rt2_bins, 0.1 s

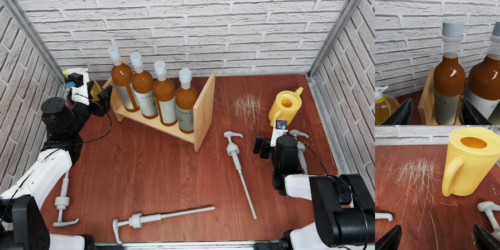R 380 -314 73, 87 -9 -48, -9 -100 2, 89. L 468 267 287, 94 -33 -9, -33 -94 -1, 60. Camera -49 -22 892, 52 2 -86, -2 -100 -3

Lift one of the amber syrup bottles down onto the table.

0 128 128 128 128 128 128 0 130 126 131 127 126 126 82
